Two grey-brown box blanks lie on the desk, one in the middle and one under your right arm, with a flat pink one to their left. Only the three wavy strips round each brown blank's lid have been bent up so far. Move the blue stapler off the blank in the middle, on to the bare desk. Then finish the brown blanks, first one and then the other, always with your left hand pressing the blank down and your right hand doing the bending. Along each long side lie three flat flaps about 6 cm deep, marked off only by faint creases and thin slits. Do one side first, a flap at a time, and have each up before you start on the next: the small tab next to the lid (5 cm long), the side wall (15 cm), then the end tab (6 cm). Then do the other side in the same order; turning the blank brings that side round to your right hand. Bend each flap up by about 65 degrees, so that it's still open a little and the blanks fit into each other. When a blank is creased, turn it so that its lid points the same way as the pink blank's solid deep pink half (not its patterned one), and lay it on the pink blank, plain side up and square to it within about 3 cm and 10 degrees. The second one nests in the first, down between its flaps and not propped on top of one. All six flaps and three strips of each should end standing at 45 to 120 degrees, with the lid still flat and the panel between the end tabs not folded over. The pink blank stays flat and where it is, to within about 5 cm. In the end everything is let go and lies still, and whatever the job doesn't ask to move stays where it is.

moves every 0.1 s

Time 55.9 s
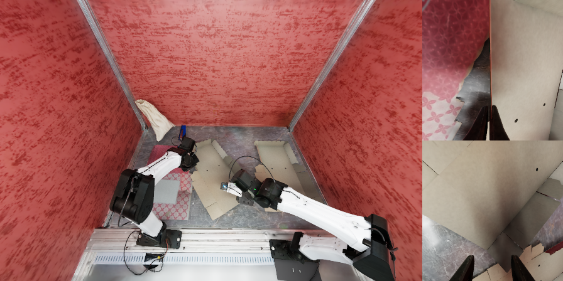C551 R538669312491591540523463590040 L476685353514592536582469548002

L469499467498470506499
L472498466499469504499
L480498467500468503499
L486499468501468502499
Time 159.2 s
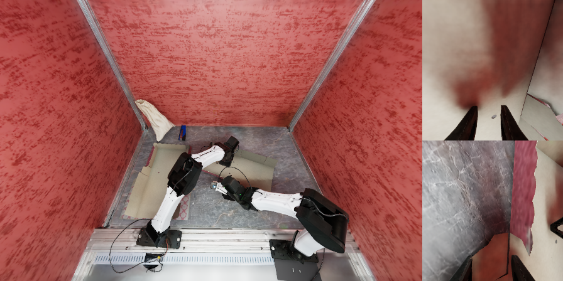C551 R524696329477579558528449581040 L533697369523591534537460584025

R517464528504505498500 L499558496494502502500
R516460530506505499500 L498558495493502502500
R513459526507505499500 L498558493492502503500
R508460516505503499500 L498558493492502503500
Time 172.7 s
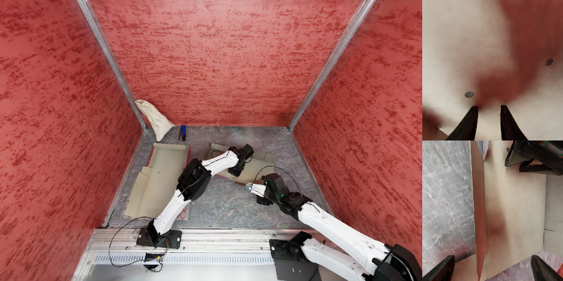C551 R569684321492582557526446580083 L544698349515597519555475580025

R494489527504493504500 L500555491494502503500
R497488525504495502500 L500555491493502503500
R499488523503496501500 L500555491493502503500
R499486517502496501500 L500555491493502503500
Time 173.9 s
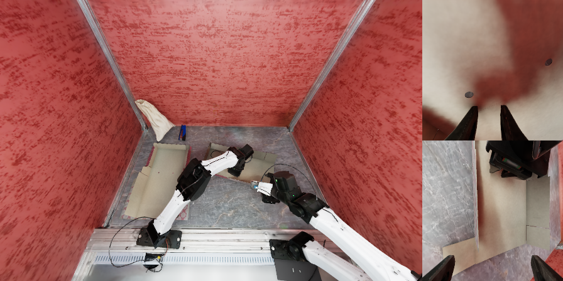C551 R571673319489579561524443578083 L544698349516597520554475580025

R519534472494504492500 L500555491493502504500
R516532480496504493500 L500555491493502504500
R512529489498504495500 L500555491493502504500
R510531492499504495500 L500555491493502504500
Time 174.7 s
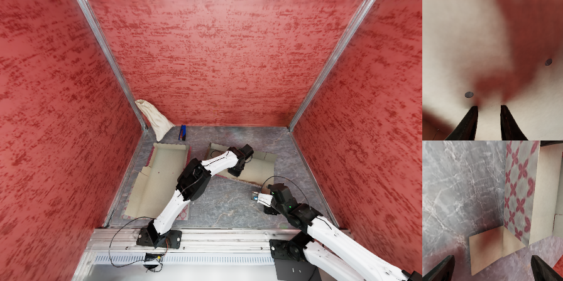C551 R577688311498582557523445580083 L544698349516597520554475580025

R504511505 L500555491493502504500
R504511505 L500555491493502504500
R505513505 L500555491493502504500
R505513504 L500555491493502504500
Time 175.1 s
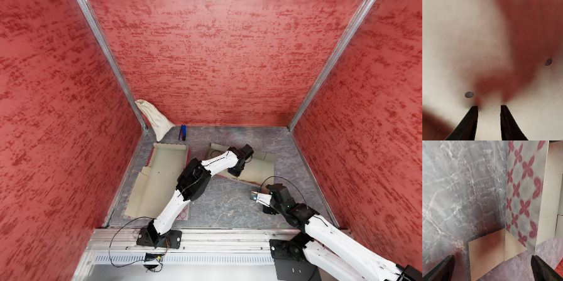C551 R577690313498582557523445580083 L544698349516597520554475580025

R505512504 L500555491493502504500
R504509503 L500555491493502504500
R504508502 L500555491493502504500
R503505501 L500555491493502504500
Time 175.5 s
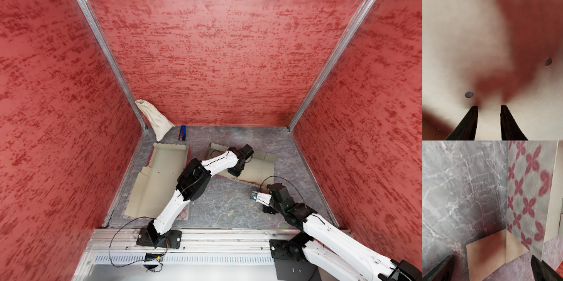C551 R577692313499582557524445580083 L544698349516597520554475580025

R502506500 L500555491493502504500
R503507499 L500555491493502504500
R503507499 L500555491493502504500
R503506499 L500555491493502504500
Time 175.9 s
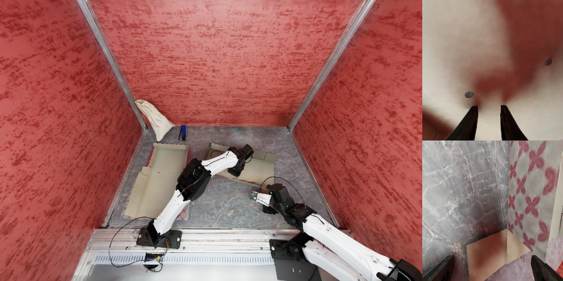C551 R578693313500582557524445580083 L544698349516597520554475580025

R501503500 L500555491493502504500
L500555491493502504500
L500555491493502504500
L500555491493502504500
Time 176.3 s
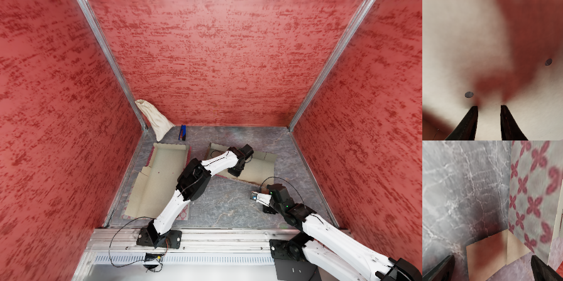C551 R578693314500582557523444580083 L544698349516597520554475580025

L500555491493502504500
L500555491493502504500
R501501500 L500555491493502504500
R503501501 L500555491493502504500
R506502504 L500555491493502504500
R509502507 L500555491493502504500
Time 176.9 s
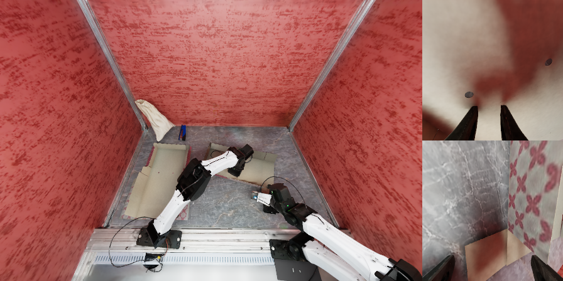C551 R578693314499582557524445580083 L544698349516597520554475580025

R511501511 L500555491493502504500
R510500512 L500555491493502504500
R511499514 L500555491493502504500
R500500500500500500500 L500500500500500500500
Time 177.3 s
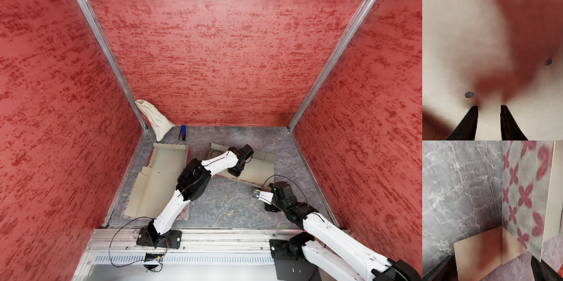C551 R582693316498582557526445580083 L544698349516597520554475580025

R500500500500500500500
R496499496 L500502500
R499501496 L501503501
R500501496 L501503501
R499502495 L502516499499501500500
R497502494499500499500 L503530497497501501500
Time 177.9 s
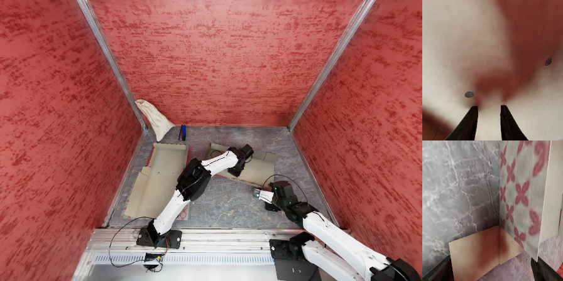C551 R582693316499582558525445579083 L544698349516597520554474580025

R497503493 L503543495495502502500
R496504492499500499500 L503555493494502503500
R498504493 L503555493494502503500
R498504493 L503554494494502502500
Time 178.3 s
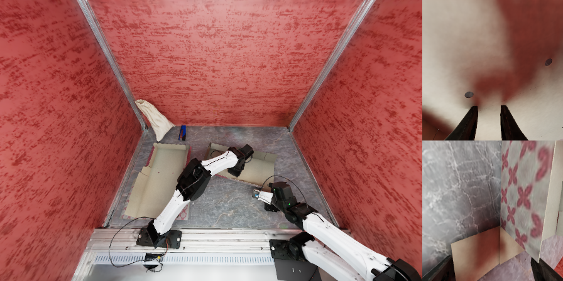C551 R581693316500581559523443579083 L544698349516597520554474580025

R502504498 L503554494494502502500
R507504502 L503554493494502503500
R509503506 L503554493494502503500
R510499510 L503554494494502503500
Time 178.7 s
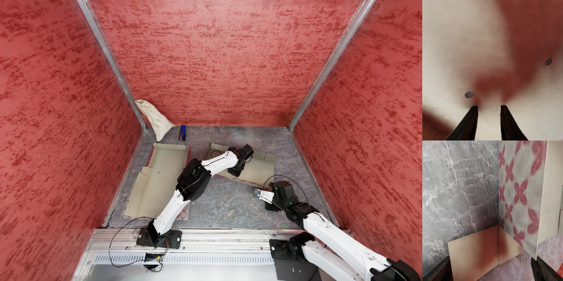C551 R582693317498581558525444579083 L544698349516597520554474580025

R510494511 L503554494494502502500
R509489512 L503554494494502502500
R510482516501500496500 L503554493494502503500
R511475519502501495500 L503554493494502503500
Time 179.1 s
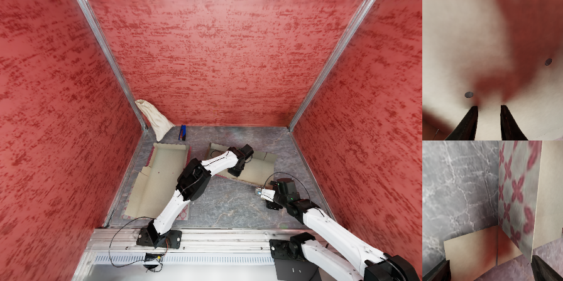C551 R583693318495584553524449583083 L544698350516597520554474580025

R513471524503501495500 L503554493494502503500
R513468528505501496500 L502554493494502503500
R512469529506501496500 L502554493494502503500
R509471526505501497500 L502554493494502503500
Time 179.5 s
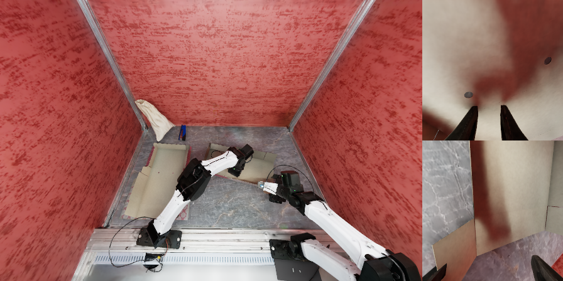C551 R587686325498583555524447581084 L544698350516597520554474580025

R503474514503500498500 L502554493494502503500
R501476504 L502554493493502503500
R497474494 L502554492494502503500
R494469489 L502554492494502503500
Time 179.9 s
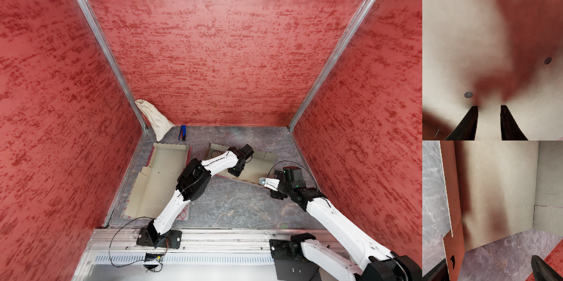C551 R587680327498582557524445580084 L544698350516597520554474580025

R491466486500502500500 L502550493494502503500
R488466484498503501500 L502547493494502503500
R491473485496507504460 L501532495494502503500
R494478488494510507460 L501517496494502503500
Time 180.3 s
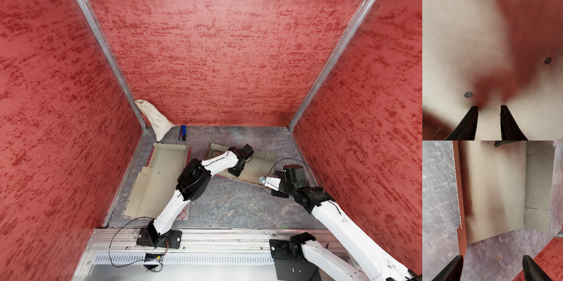C551 R583671324497582557525446580055 L544698350516597520554474580025

R498486492493511509475 L498503495494502504500
R498490496494511510495 L495489495495501504500
R498493499494511511500 L494476496496500503500
R498495501494511512500 L487470494498498504521
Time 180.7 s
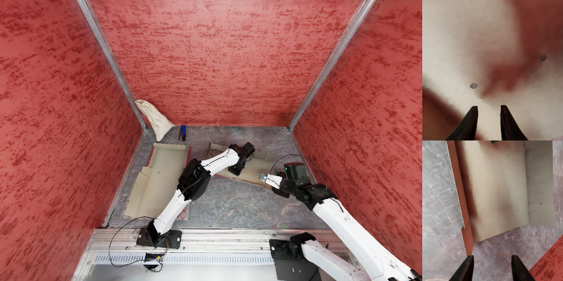C551 R583669323496585553537452580040 L543693349513598517555479581030

R497493503494511512500 L480466492500496505521
R496492504495510512500 L476464490501494505510
R495492504495510513500 L470467489503492506500
R496492504496510513500 L463475487503491507500
